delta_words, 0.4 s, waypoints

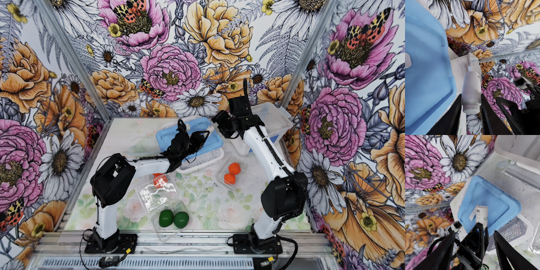R 73 592 562, -42 68 61, 61 70 -36, 64. L 26 666 563, 67 13 73, 27 -96 -8, 31. Camera 867, 1 76 64, 100 -1 0

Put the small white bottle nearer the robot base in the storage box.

R left 2 up 2 near 1 tipaway 0 open 1 L right 1 up 31 near 3 tipaway 3 tipright 3 close 11
